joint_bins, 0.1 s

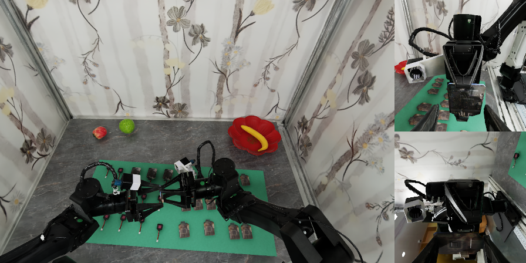R joints 36 88 42 44 -65 91, 206 40 255, -21 98 -2, -5 -3 -100, 51. L joints -25 57 20 35 51 -2, 203 61 243, 22 -97 -4, -97 -23 6, 57. Camera -99 -41 874, 67 -1 -74, 3 -100 4

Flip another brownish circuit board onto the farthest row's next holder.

128 128 129 127 128 127 109 127 128 128 127 126 128 150
